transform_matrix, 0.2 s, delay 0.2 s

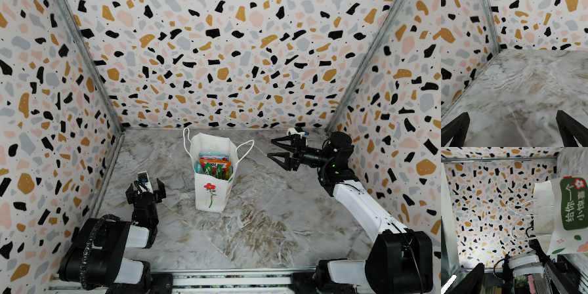R 328 -125 346, 28 96 -1, -3 0 -100, 66. L 336 338 122, 92 32 -21, 31 -95 -10, 93. Camera -126 62 895, 64 -2 -76, -1 -100 2
right matrix: 0.961 -0.030 0.276 0.328 -0.276 -0.001 0.961 -0.125 -0.028 -1.000 -0.009 0.346; gripper: 0.066
left matrix: 0.234 0.307 0.923 0.336 -0.028 -0.946 0.322 0.338 0.972 -0.101 -0.213 0.122; gripper: 0.093

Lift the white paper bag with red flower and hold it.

right matrix: 0.967 -0.031 0.254 0.343 -0.254 -0.001 0.967 -0.103 -0.029 -1.000 -0.009 0.343
left matrix: 0.233 0.307 0.923 0.336 -0.028 -0.946 0.322 0.338 0.972 -0.100 -0.212 0.122
